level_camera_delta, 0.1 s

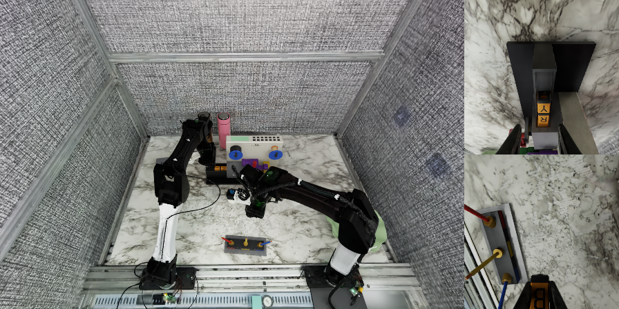R 67 768 324, -24 97 -7, 27 13 95, 16. L -94 768 570, 26 96 1, 0 -1 100, 36. Camera 887, 0 78 63, 100 1 0

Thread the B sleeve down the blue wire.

R543487465493501480484 L500500500500500500499
